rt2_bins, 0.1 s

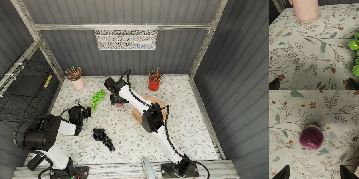R 406 34 97, 27 3 -96, 13 -99 1, 72. L 400 322 43, 87 23 -44, 19 -97 -14, 97. Camera -123 -59 878, 63 -1 -77, -3 -100 -1

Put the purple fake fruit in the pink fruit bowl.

0 131 130 122 128 128 128 64 128 128 128 128 128 128 0
